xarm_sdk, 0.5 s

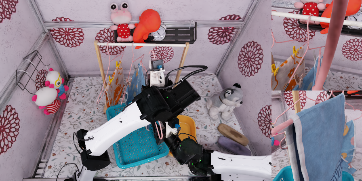R 207 -31 288, 87 48 5, 49 -87 -7, 40. L 288 3 459, 96 21 -17, 21 -98 1, 4. Camera -130 61 886, 64 -1 -77, -2 -100 -1
right.set_servo_cartesian([207.3, -30.9, 287.6, -55.9, -85.4, -95.0])
right.set_gripper_position(361)
left.set_servo_cartesian([288.3, 2.6, 458.6, 176.8, -80.1, 15.3])
left.set_gripper_position(40)

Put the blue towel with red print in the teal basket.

right.set_servo_cartesian([216.1, -25.3, 285.1, -17.6, -86.7, -131.7])
right.set_gripper_position(366)
left.set_servo_cartesian([288.2, 2.7, 458.7, 177.5, -80.1, 14.7])
left.set_gripper_position(0)
